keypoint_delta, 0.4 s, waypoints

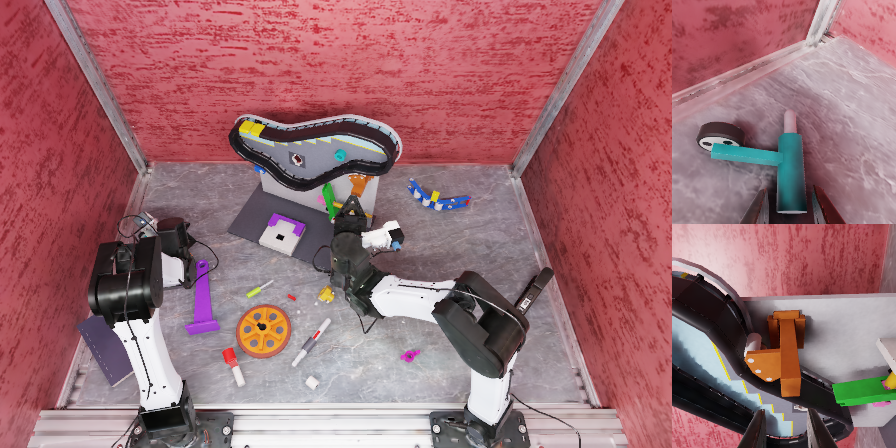R 58 731 558, 11 0 99, -1 100 0, 25. L -429 938 603, -49 48 72, 70 -27 66, 29. Camera 962, 2 82 57, 100 -3 0

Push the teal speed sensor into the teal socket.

R500500500501506500501497500 L496504506507500504500503499
